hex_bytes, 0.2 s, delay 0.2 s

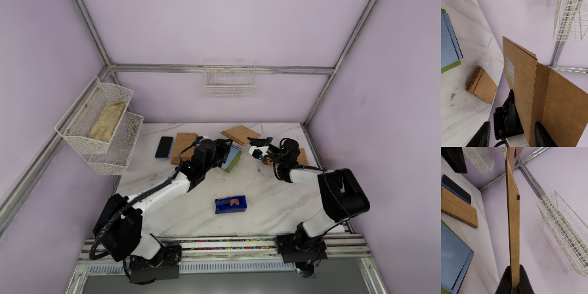R 152 636 536, -81 -1 58, 30 -87 40, 5. L 51 606 476, 58 29 76, 19 -96 22, 44. Camera 875, 2 79 61, 100 -3 0

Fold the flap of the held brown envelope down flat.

8048037FC8058097F0FFF80680B8527FA7F17F9856
